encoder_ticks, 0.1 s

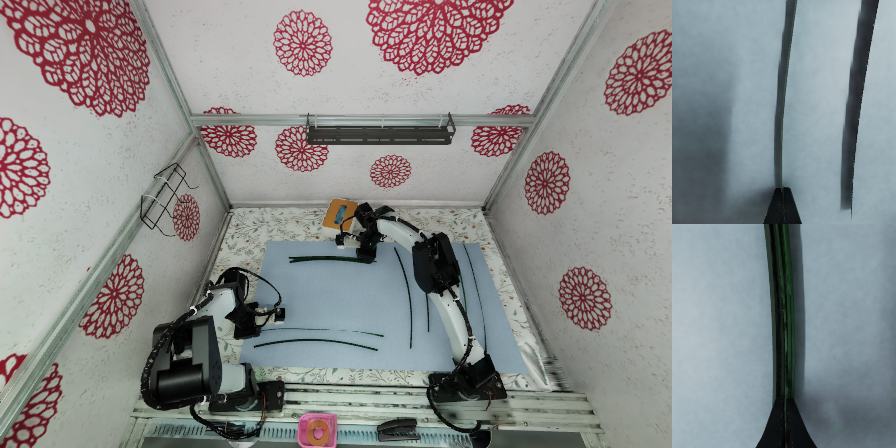R joints 25 141 119 -63 -13 -53, 436 -50 24, 2 25 -97, 98 -17 -2, 0. L joints 9 79 35 -48 9 93, 182 302 18, 0 -17 -99, -100 -9 1, 0. Camera -155 46 901, 66 -1 -75, -4 -100 -2
2337,3650,3405,1327,1902,1449,0,2145,2950,2446,1506,2154,3101,0

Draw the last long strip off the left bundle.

2337,3650,3405,1327,1902,1449,0,2142,2945,2447,1506,2144,3097,0
